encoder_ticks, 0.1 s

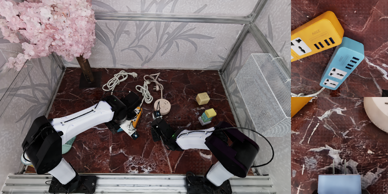R joints 47 95 33 9 18 22, 274 -80 21, 61 21 -77, 34 -94 0, 41. L joints -44 95 72 -57 -15 94, 268 103 121, 29 7 -95, -66 74 -15, 92. Camera -94 1 854, 57 -2 -82, 0 -100 2
2586,3127,2422,2146,2248,2296,41,1548,3130,2865,1402,1877,3122,92

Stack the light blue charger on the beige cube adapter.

2586,3105,2429,2118,2249,2297,28,1548,3130,2865,1402,1877,3122,93
